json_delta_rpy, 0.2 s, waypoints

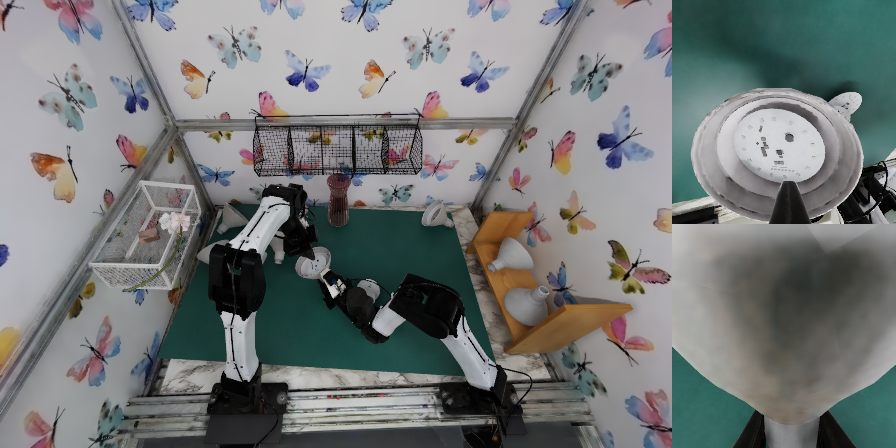R 337 117 73, 78 61 -10, 62 -76 20, 34. L 353 150 171, -9 -38 -92, 18 -92 36, 0. Camera -149 81 885, 66 0 -75, 0 -100 1

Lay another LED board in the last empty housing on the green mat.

{"right": {"position": {"x": 0.0, "y": 0.0, "z": 0.1}, "rotation": {"roll": 0.1, "pitch": 0.0, "yaw": 0.0}, "grip": 0.00}, "left": {"position": {"x": 0.2, "y": 2.8, "z": -9.7}, "rotation": {"roll": 0.1, "pitch": 1.6, "yaw": -0.1}}}
